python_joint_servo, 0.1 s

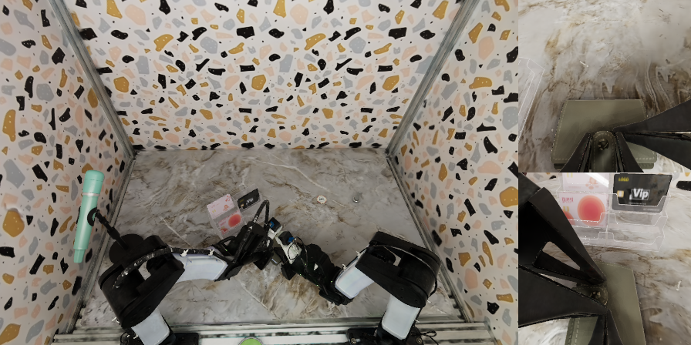R joints 50 104 20 58 4 4, 259 -24 44, 65 63 -44, 69 -72 -1, 0. L joints -48 95 39 13 0 -2, 268 3 60, 49 -54 -68, -74 -68 1, 21. Camera -129 60 893, 65 -3 -76, -3 -100 2
right.servo_j([0.865, 1.817, 0.346, 1.008, 0.065, 0.062])
right.gripper.move(0.000)
left.servo_j([-0.836, 1.666, 0.681, 0.225, -0.002, -0.027])
left.gripper.move(0.021)

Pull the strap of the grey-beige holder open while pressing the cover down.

right.servo_j([0.886, 1.716, 0.333, 0.800, 0.086, 0.067])
left.servo_j([-0.830, 1.661, 0.620, 0.264, -0.029, -0.026])
left.gripper.move(0.015)
